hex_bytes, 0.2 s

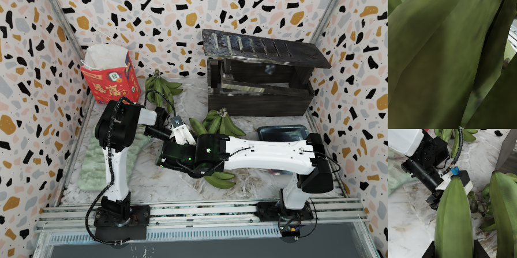R -27 601 348, -19 66 73, 92 -15 37, 35. L -19 800 454, 90 33 -28, -25 -15 -96, 61. Camera 851, 0 83 56, 100 0 0

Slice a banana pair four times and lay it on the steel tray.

95AA057B781A87080CB3480080080080080080069C
